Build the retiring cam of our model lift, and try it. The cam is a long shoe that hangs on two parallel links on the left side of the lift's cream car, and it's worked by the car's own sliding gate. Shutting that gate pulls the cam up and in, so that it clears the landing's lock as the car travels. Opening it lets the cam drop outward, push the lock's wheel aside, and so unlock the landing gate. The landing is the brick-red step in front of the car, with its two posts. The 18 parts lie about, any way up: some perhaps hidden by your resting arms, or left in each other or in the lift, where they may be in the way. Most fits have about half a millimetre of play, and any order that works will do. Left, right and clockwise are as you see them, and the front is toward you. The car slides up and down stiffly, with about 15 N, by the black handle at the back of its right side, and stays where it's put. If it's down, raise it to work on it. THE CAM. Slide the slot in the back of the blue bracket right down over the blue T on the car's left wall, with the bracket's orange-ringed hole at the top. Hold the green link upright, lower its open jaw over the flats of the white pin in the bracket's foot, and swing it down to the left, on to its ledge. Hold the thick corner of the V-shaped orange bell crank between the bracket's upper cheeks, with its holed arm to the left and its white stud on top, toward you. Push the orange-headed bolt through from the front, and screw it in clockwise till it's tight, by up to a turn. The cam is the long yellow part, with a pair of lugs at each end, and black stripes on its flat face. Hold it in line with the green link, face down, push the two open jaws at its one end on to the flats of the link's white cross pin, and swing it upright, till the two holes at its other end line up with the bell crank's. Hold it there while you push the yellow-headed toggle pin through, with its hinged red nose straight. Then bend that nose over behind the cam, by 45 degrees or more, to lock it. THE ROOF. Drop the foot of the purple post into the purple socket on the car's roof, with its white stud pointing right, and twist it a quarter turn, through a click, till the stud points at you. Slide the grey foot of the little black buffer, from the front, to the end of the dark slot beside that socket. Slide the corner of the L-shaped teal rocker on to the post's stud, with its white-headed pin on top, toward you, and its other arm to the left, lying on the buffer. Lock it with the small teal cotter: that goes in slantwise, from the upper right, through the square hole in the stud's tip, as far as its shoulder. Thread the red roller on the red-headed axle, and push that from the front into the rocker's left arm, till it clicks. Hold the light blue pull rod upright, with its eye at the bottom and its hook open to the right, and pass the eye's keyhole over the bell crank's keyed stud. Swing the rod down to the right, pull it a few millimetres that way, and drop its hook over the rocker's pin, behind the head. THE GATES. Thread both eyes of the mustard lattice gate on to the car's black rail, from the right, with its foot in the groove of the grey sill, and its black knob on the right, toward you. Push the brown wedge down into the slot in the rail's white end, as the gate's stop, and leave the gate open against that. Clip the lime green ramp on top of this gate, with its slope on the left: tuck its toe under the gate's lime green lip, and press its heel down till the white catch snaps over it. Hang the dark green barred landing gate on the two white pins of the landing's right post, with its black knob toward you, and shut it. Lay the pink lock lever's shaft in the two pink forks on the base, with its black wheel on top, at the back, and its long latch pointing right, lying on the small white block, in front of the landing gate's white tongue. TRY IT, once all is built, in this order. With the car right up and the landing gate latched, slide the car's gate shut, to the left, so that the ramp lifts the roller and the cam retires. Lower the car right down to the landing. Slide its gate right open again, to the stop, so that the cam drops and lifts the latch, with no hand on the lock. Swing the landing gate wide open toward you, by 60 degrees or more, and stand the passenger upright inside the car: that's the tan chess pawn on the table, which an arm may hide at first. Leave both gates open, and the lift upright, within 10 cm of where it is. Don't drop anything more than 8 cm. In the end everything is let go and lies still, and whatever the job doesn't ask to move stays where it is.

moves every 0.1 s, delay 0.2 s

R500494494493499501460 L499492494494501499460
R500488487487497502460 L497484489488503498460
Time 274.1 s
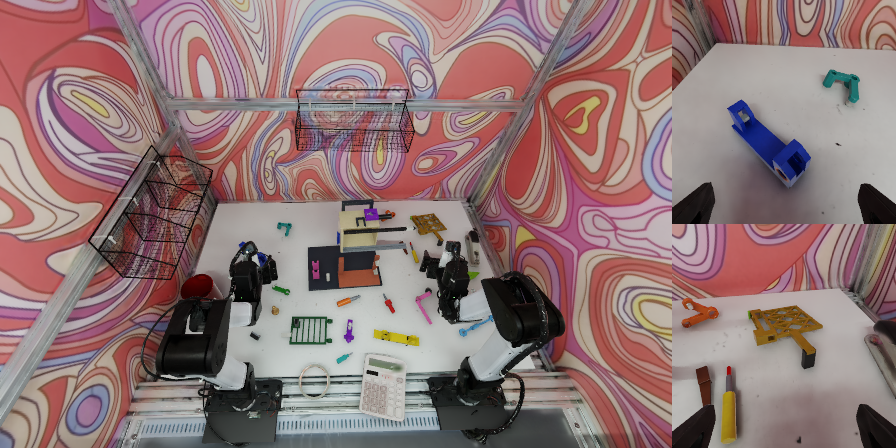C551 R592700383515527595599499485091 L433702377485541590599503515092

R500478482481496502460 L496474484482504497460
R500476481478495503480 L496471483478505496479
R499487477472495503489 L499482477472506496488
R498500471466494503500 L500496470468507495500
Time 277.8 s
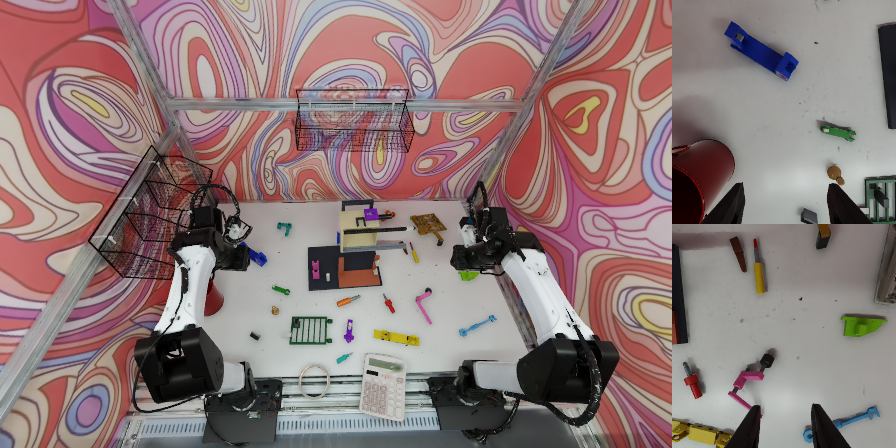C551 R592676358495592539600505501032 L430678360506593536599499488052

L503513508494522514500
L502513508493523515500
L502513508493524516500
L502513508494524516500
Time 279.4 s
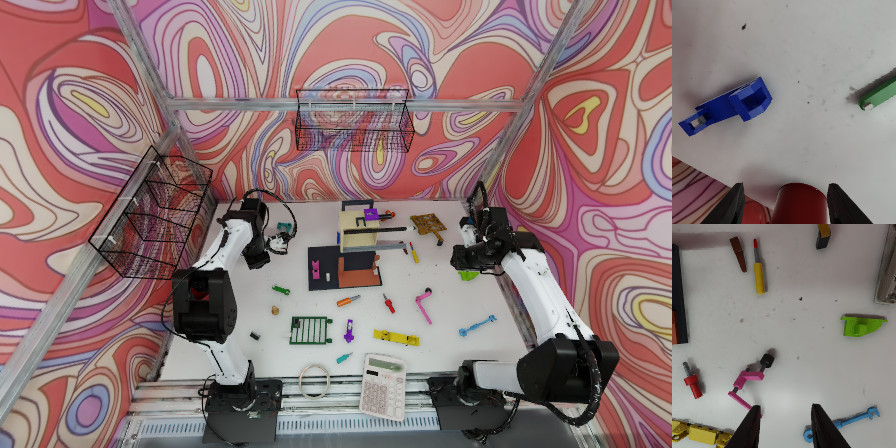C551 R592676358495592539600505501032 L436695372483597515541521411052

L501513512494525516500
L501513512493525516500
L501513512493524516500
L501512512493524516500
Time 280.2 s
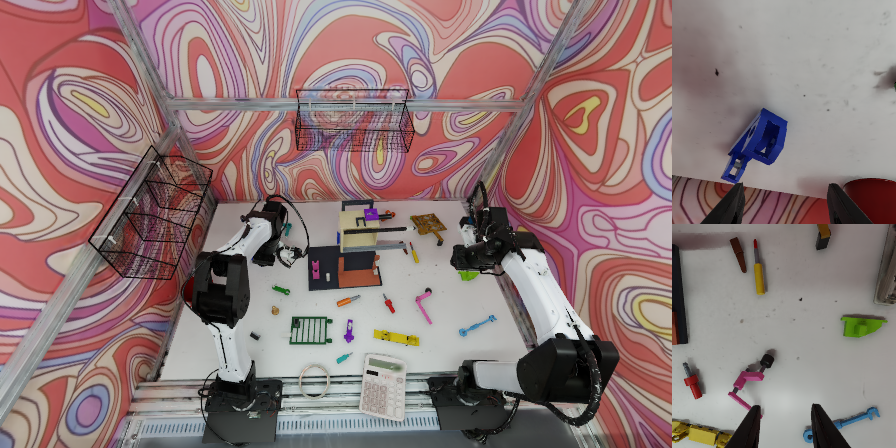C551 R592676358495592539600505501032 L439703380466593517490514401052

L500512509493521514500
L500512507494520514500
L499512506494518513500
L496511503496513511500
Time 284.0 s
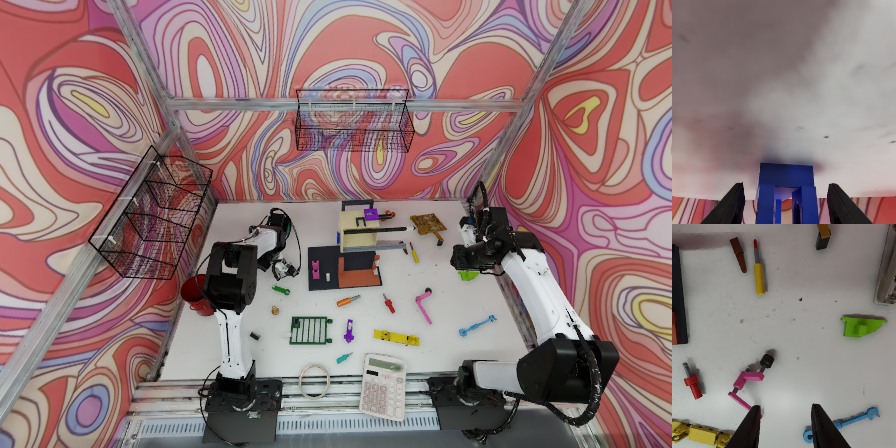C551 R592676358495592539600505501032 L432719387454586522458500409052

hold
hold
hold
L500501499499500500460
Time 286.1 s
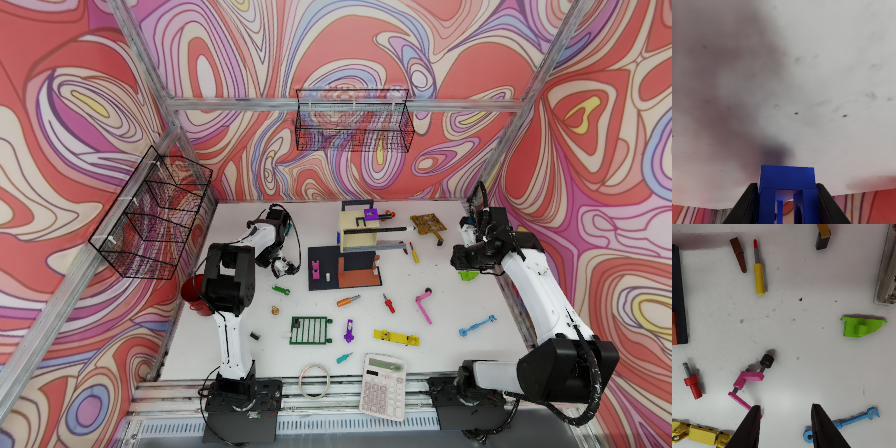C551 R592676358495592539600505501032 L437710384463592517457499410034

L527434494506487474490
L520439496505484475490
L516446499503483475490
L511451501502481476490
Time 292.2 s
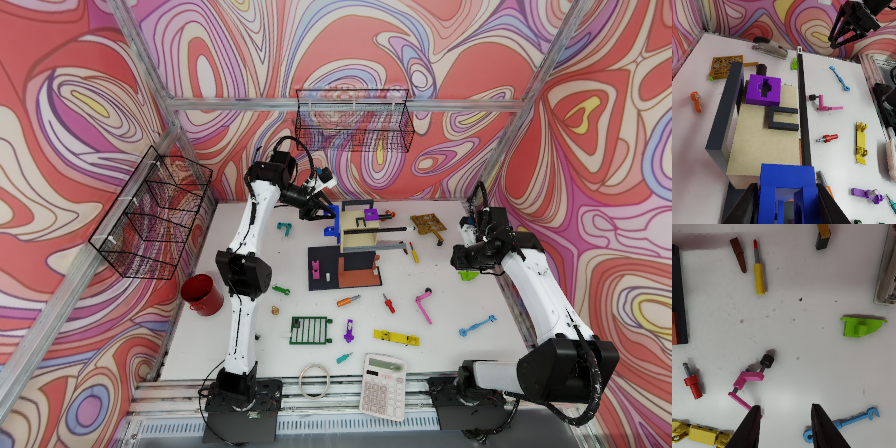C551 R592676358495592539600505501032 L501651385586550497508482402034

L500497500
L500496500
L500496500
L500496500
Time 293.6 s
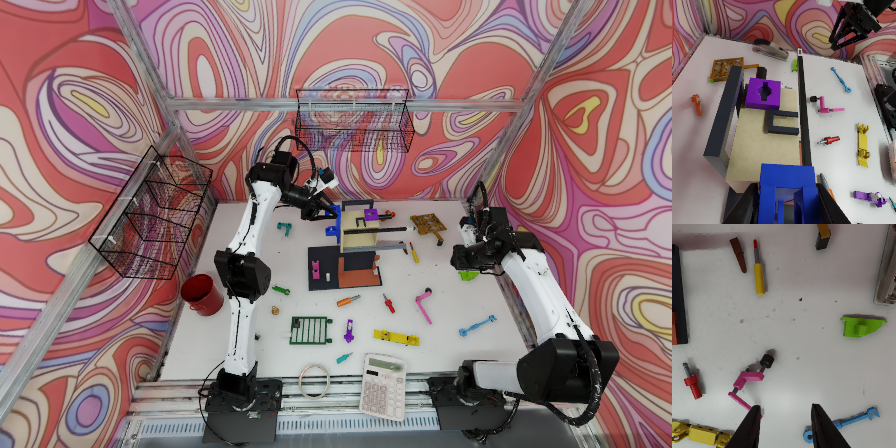C551 R592676358495592539600505501032 L502650385586550498508484402034

L500503499
L500504500
L500504500
L500506499497501501490
L500507499496501501490
L500509500496500501490
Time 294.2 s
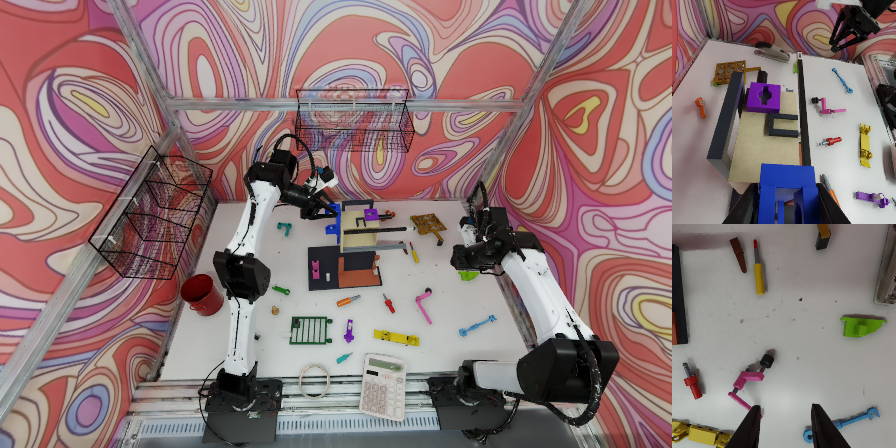C551 R592676358495592539600505501032 L502649385587550499508485401034

L500515502495500501490
L501518503494500501490
L501511503497500501490
L501508503
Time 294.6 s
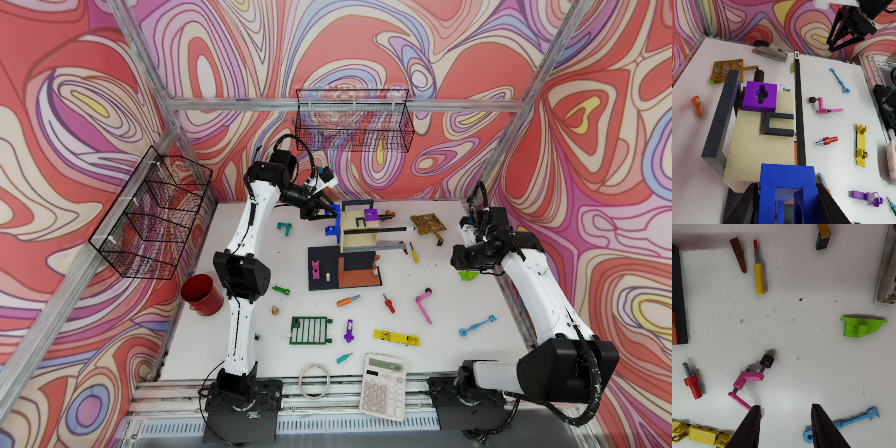C551 R592676358495592539600505501032 L502649384586550498508483402034

L500508503
L500508503
L500508503
L500508503
L500508503
L500507503
L500506502
L500504501
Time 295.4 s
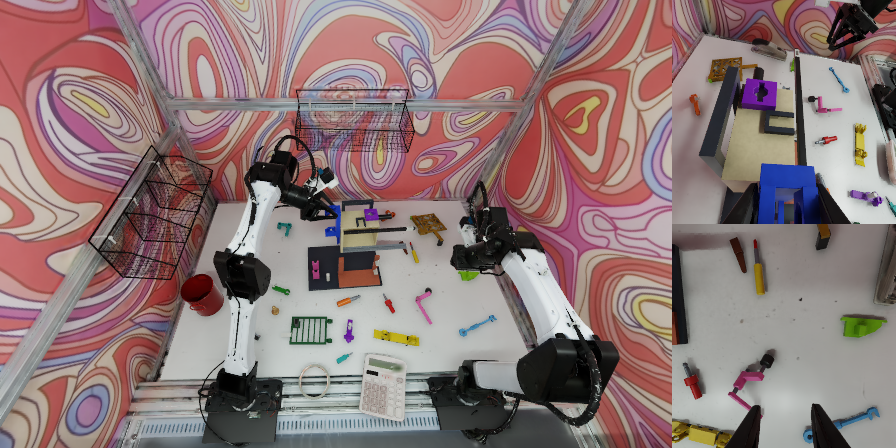C551 R592676358495592539600505501032 L502650384586551497508482402034

L499503501
L499503501
L499503501
L499503501
L499503501
L499502501
L499503501
L500502500
L500502500
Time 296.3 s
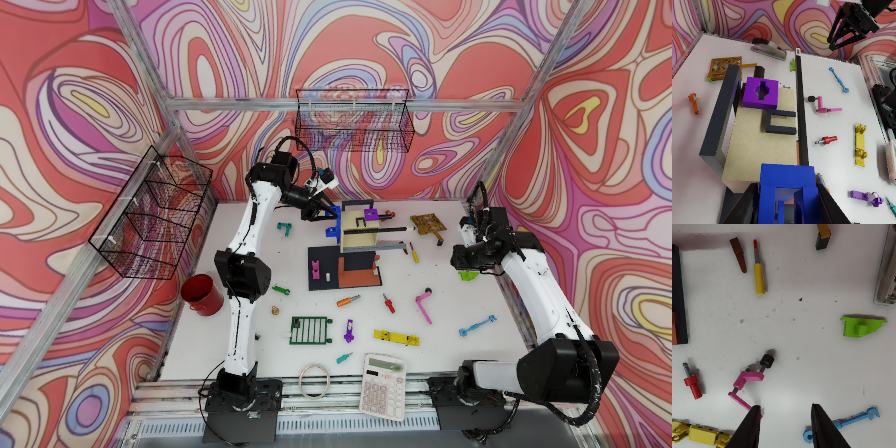C551 R592676358495592539600505501032 L502651385586550497507481402034

L500502500
L500502500501501501490
L499502500
L500502501
L500502500
L500502501
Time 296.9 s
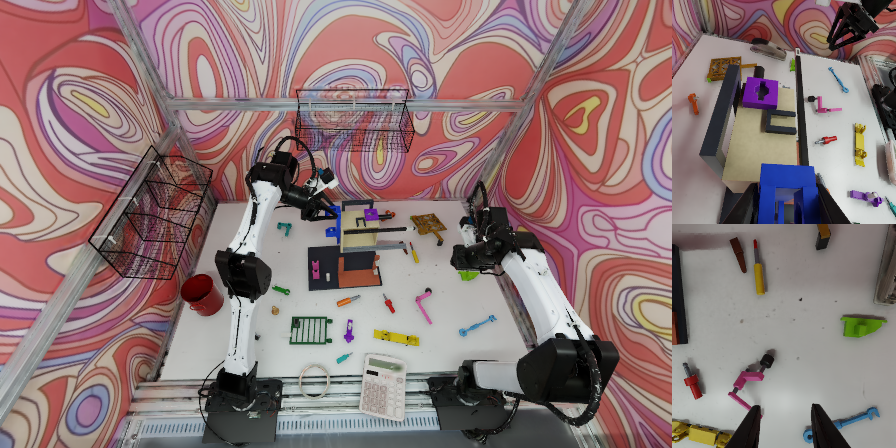C551 R592676358495592539600505501032 L502651385586550497507481402034

L500502501
L500502501
L500498499
L500496498
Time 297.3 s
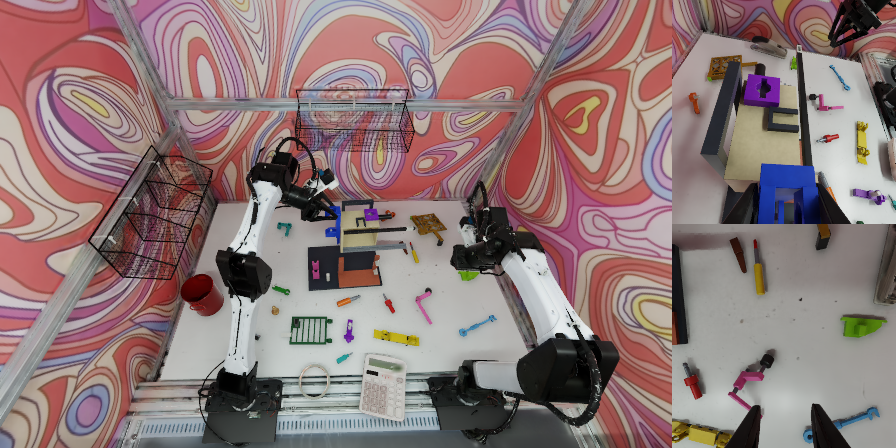C551 R592676358495592539600505501032 L502652385586551496507482402034

L500496498
L500496498
L500496498
L500496498
L500496498
L500496498
L500500498
L500503498502500499490
L500506498
L500507499
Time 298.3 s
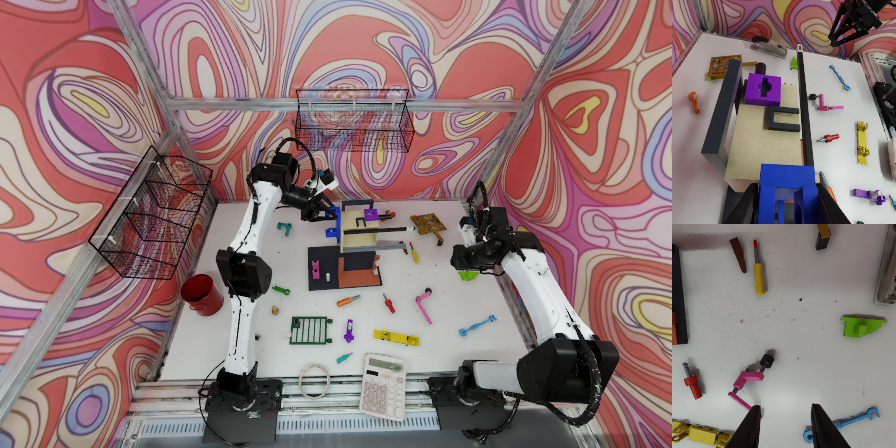C551 R592676358495592539600505501032 L502653385586551497507482402034

L500502499
L500499499502500498490
L500498499502500497490
L500497499
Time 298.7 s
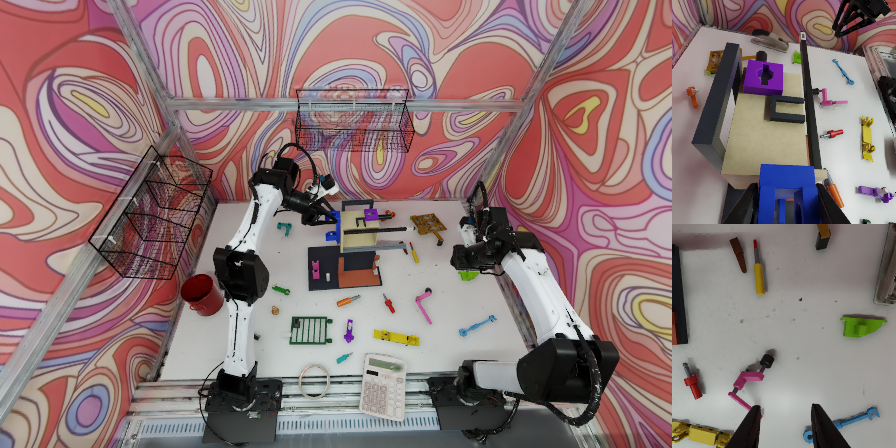C551 R592676358495592539600505501032 L502657385585552497507483402034

L500495499
L500492499
L500492499
L500492499
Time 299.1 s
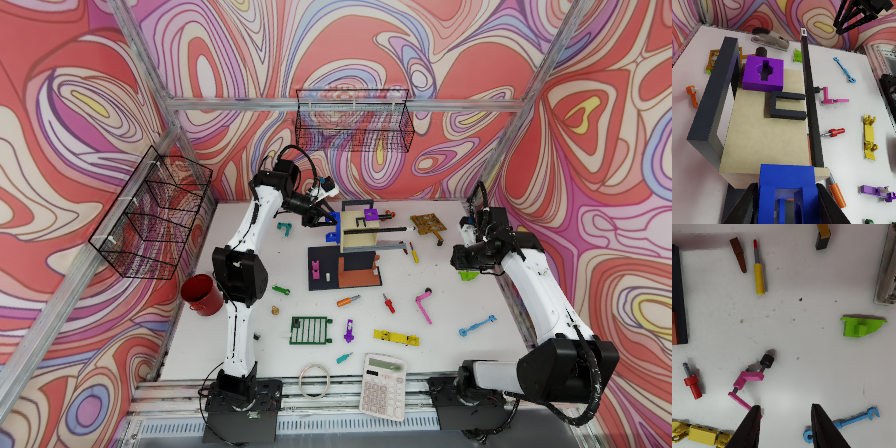C551 R592676358495592539600505501032 L502658385585552497507483402034

L500492498
L500492499
L500492499
L500492499
L501492498
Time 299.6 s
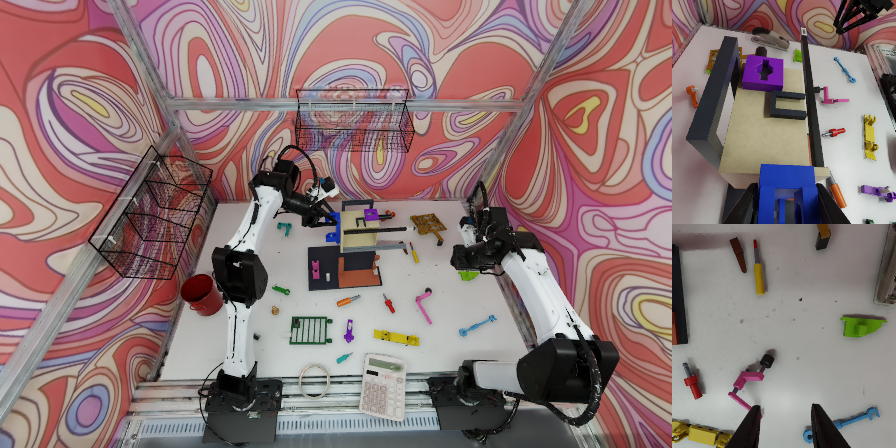C551 R592676358495592539600505501032 L502658385585552497507484402034

L502492498
L502493498
L501494499
L501496499
L501497499
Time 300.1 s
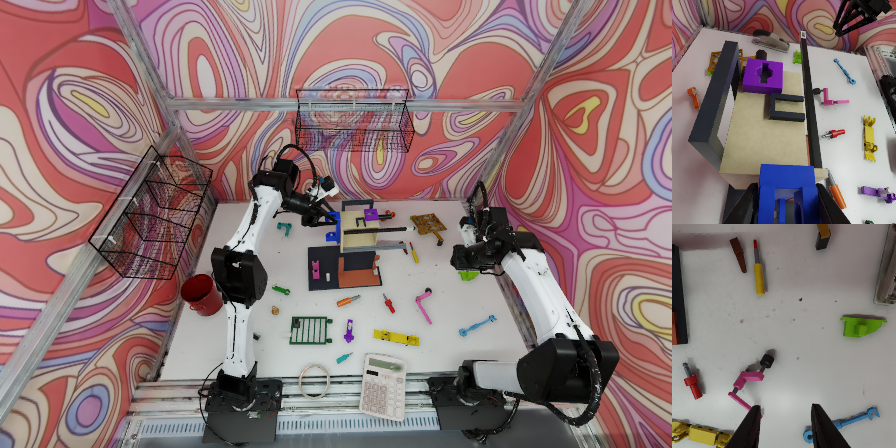C551 R592676358495592539600505501032 L502657385586551498507484402034

L501497499
L501497499
L501498499
L501499499
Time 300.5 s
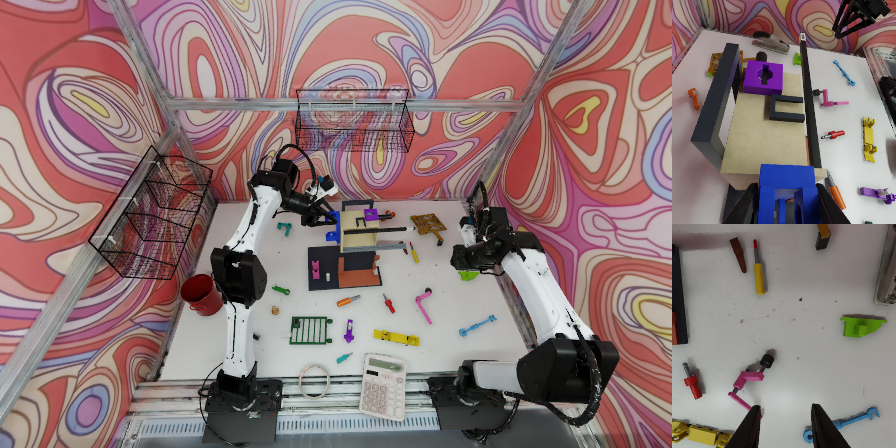C551 R592676358495592539600505501032 L502657385586551498507484402034

L501499499
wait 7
L501502499
L501505500
L501507500500500501490
L501510500
L501513501
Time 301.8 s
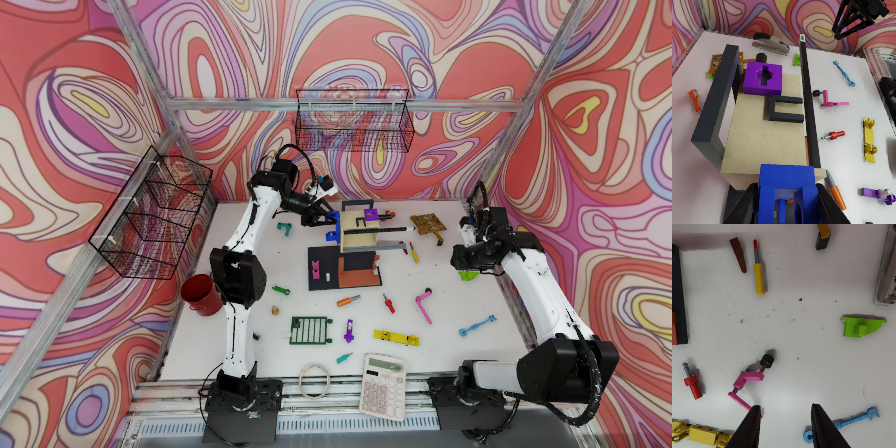C551 R592676358495592539600505501032 L502657385586550498507485401034

L501514501500501502490
L502514502
L502514502
L502514502
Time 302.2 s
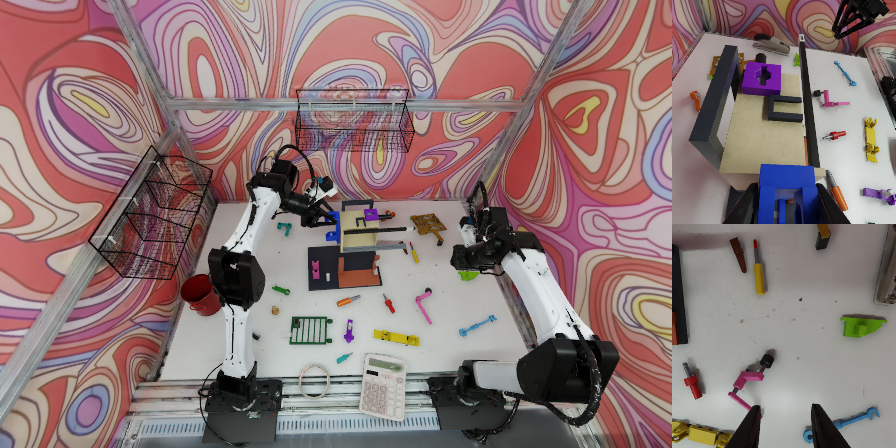C551 R592676358495592539600505501032 L502657385587550499507486401034

L502514502
L502514502
L502514502
L502513502
L501512502
L501511502
L501511502
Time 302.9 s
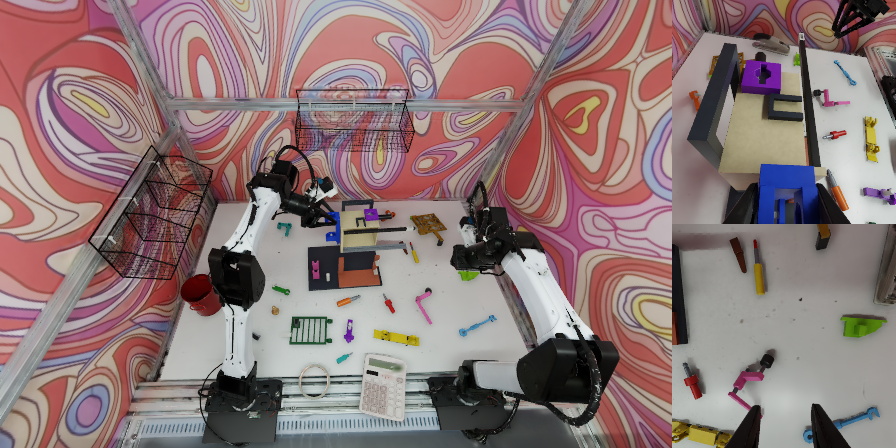C551 R592676358495592539600505501032 L502657385587550498506486401034

L501510502
L501510502
L501510502
L501509502
L501509502
L500508501
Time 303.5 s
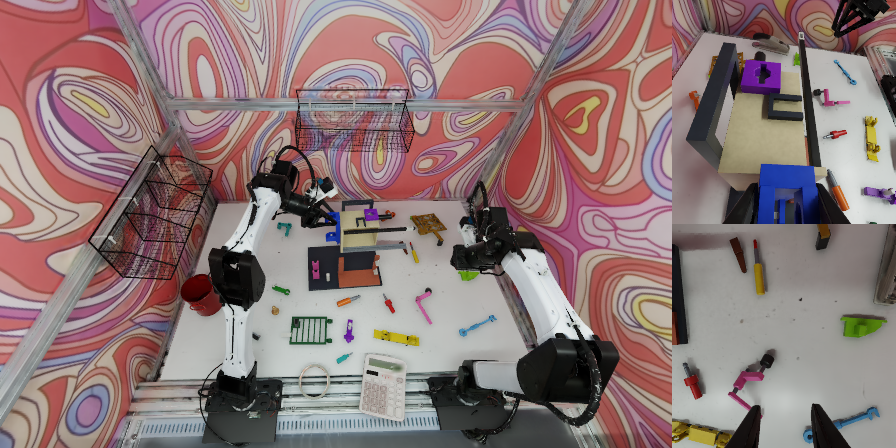C551 R592676358495592539600505501032 L502658385586550498506486401034

L500502500
hold
hold
L500504500
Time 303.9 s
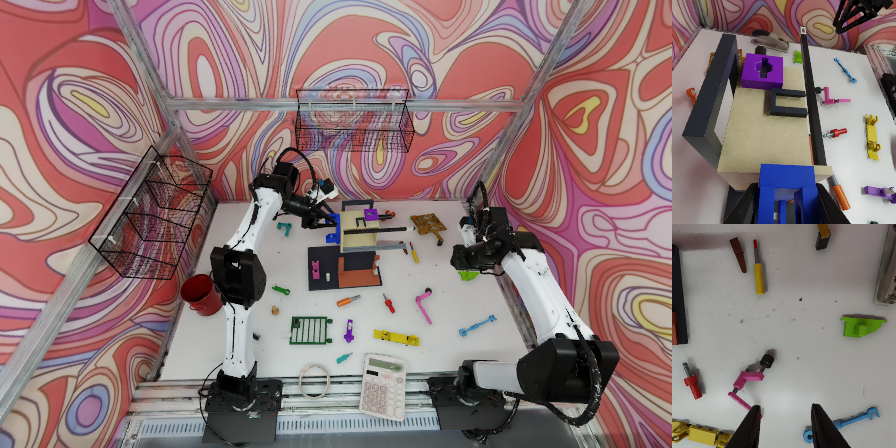C551 R592676358495592539600505501032 L502660385586551497506485401034

L500508500500499500490
L500511500
L500512500
L500511500
L500511500
L500514500500499501490
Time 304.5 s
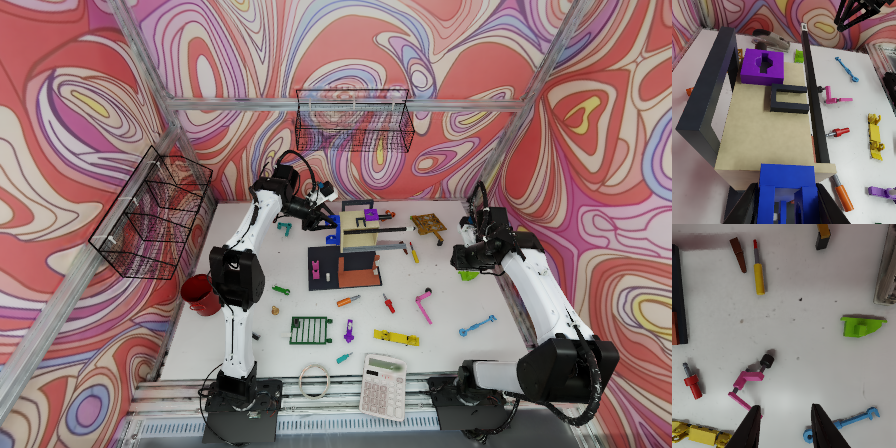C551 R592676358495592539600505501032 L502662385587550498506486401033

L500514500
L500512500
L500507500
L500507500
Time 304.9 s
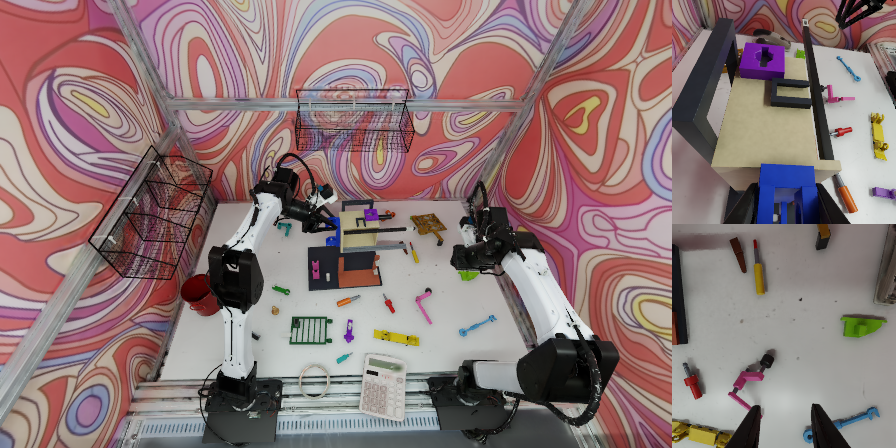C551 R592676358495592539600505501032 L502664385587549499506487401033

L500507500
L500506500
L500506500
L500506500
L500506500
L500506500
L500506500
L500506500
L500506500
L500506500
L501503501499498501490
L501501502500498500490
L501504502
L501506502
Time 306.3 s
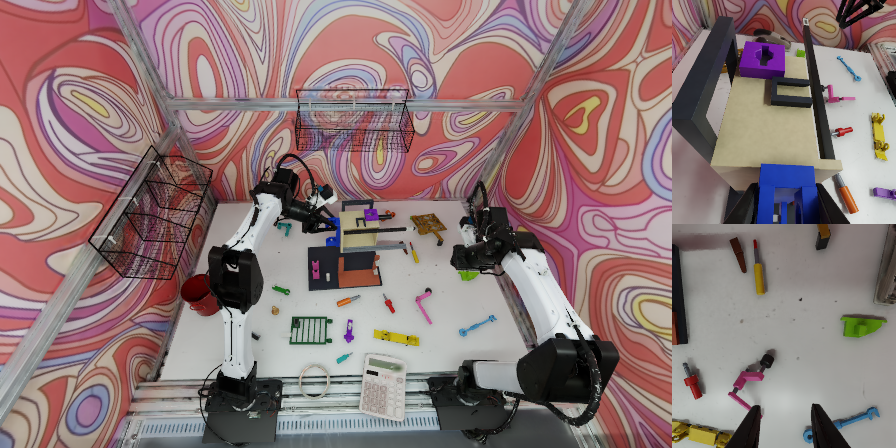C551 R592676358495592539600505501032 L502664385587549499506487401033

L501506502
L501504502
L501504502
L501504502
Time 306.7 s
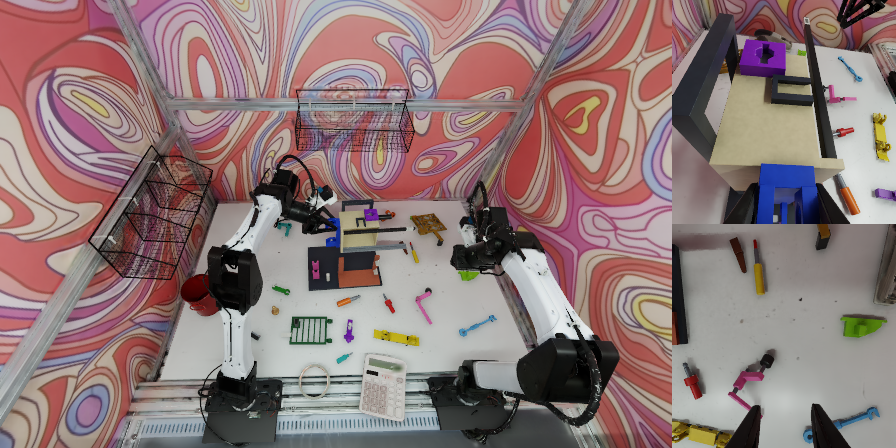C551 R592676358495592539600505501032 L502665385588548499506487401033

L501505502
L501504502
L501504502
L501504502
L501504502
L501504502
L501504502
L501504502
L501504502
L501504502
L501504502500499501514
L501504502500499501512
L501504502500499501511
L495499504
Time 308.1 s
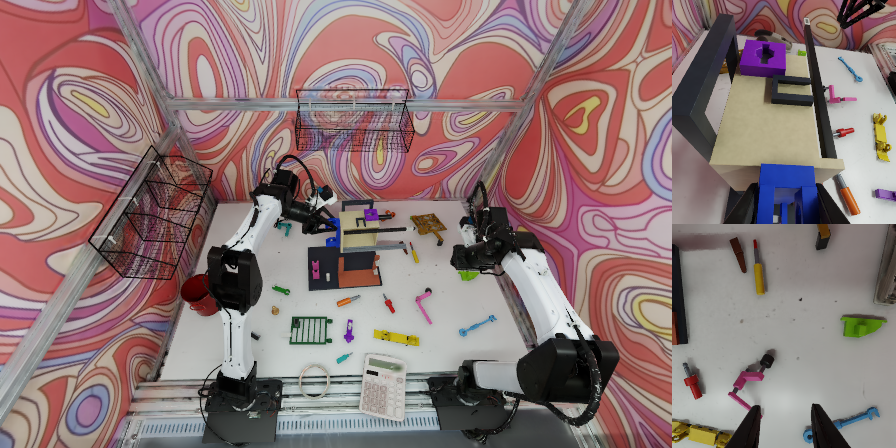C551 R592676358495592539600505501032 L504666384587548498505487401044

L493494505501497500500
L493494505501497500500
L494494504
L496494502
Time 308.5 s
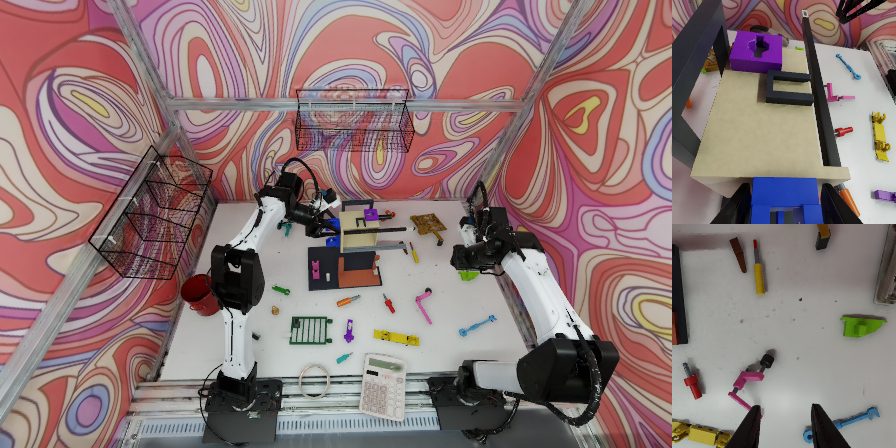C551 R592676358495592539600505501032 L504668384587549497505486401044

L496494501
L496495501
L497495500
L498495499
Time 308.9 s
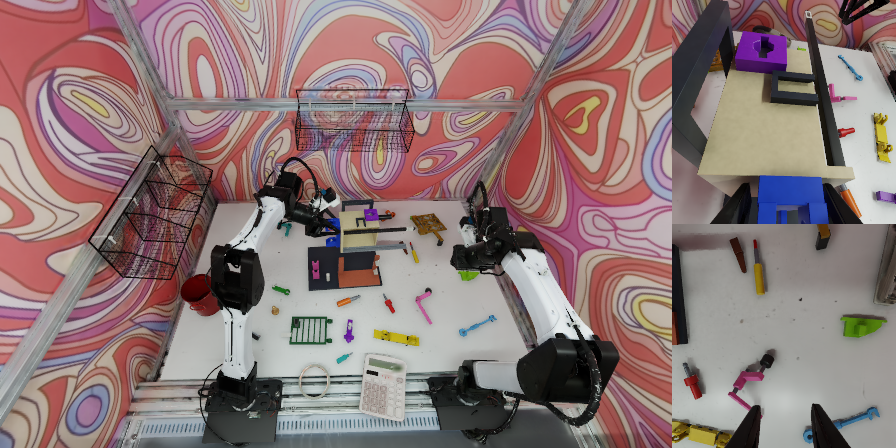C551 R592676358495592539600505501032 L504667385587549499506486401044

L500495498
L500495498
L500495498
L500495498
L500497498
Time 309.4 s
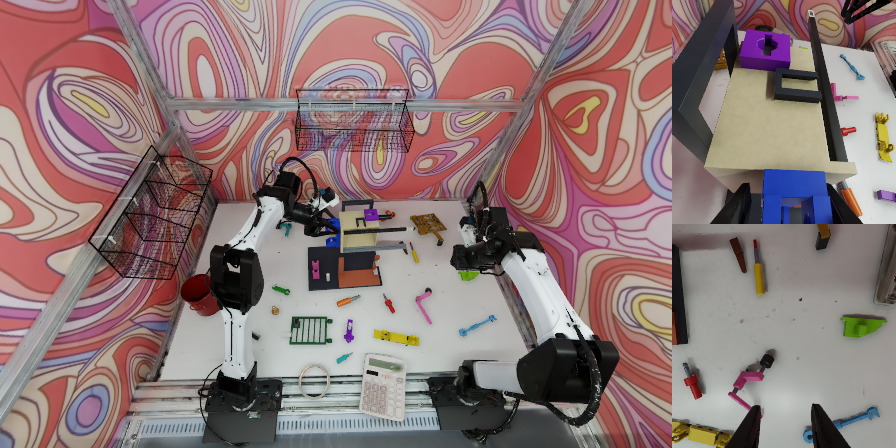C551 R592676358495592539600505501032 L503667385587549499507486401044

hold
hold
hold
hold
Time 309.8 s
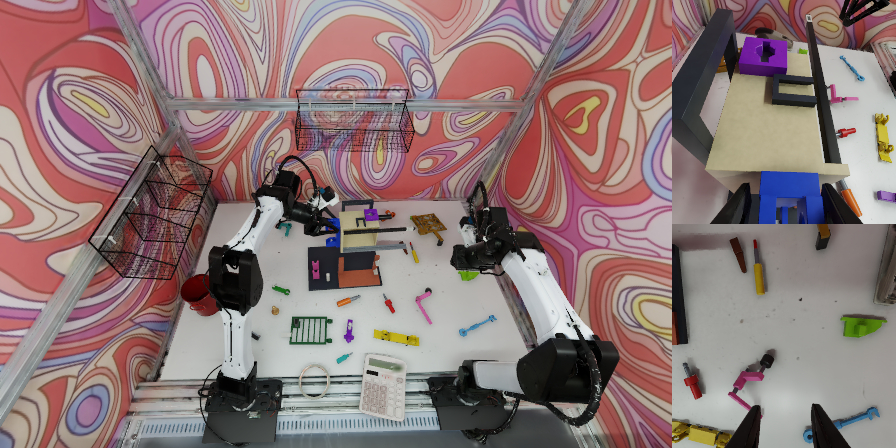C551 R592676358495592539600505501032 L503666385587549500507487401044

L493497500
L488494500
L484491501
L488492502
L491494501
L494496499
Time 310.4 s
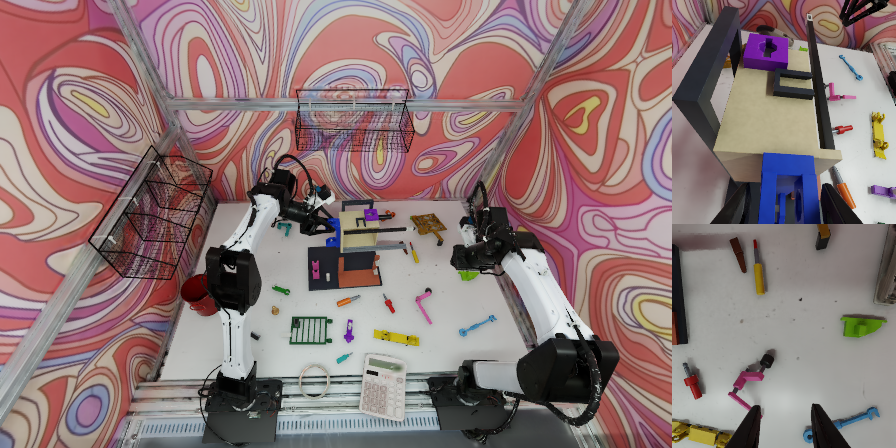C551 R592676358495592539600505501032 L499664385587550501509486401044

L494495500
L493496502
L492497502
L493498502
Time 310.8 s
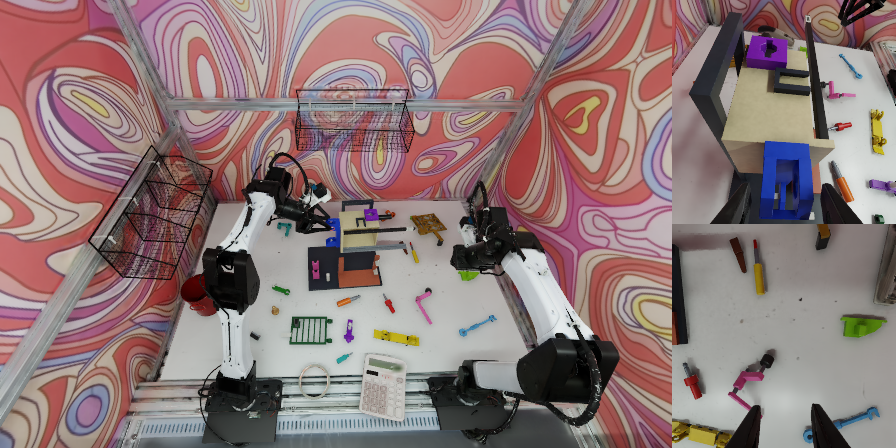C551 R592676358495592539600505501032 L496662384586550501509487401044

L495501502
L498503503500502498500
L501504503500502498500
L502504504500502498500
